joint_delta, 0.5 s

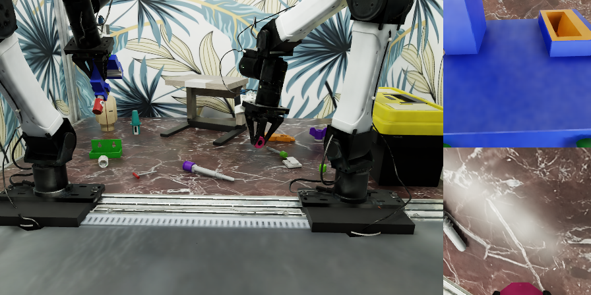R joints 38 83 54 -58 -9 3, 180 -131 89, -7 18 -98, 56 -81 -19, 27. L joints -11 62 70 -72 -5 -11, 234 273 235, 42 0 -91, 0 -100 0, 26. Camera -658 -73 354, 95 4 -32, 4 -100 0

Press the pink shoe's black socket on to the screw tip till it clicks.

R481557653444326462473 L500500500500500500474
